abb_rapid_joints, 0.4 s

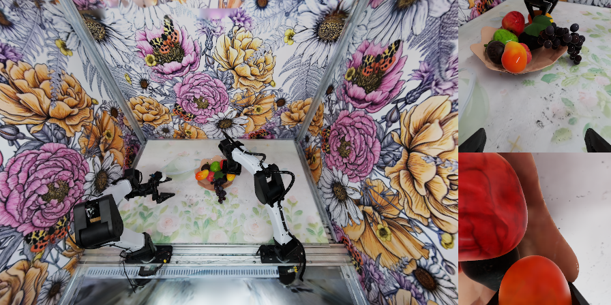R joints 30 127 112 -70 2 36, 390 -74 82, 9 3 -100, -10 -99 -3, 51. L joints 19 87 46 -43 65 82, 281 240 127, 33 -85 -41, -93 -37 1, 94. Camera -131 -58 889, 65 0 -76, 0 -100 0
T_ROB_R: MoveAbsJ [30.3,127.3,111.8,-69.6,1.7,36.3], vmax, fine, tool0;
T_ROB_R: g_MoveTo 51.4;
T_ROB_L: MoveAbsJ [19.4,86.7,46.1,-42.7,65.0,81.9], vmax, fine, tool0;
T_ROB_L: g_MoveTo 93.8;

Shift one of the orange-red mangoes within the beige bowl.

T_ROB_R: MoveAbsJ [30.2,126.6,109.6,-66.6,1.6,36.3], vmax, fine, tool0;
T_ROB_R: g_MoveTo 11.4;
T_ROB_L: g_MoveTo 93.6;
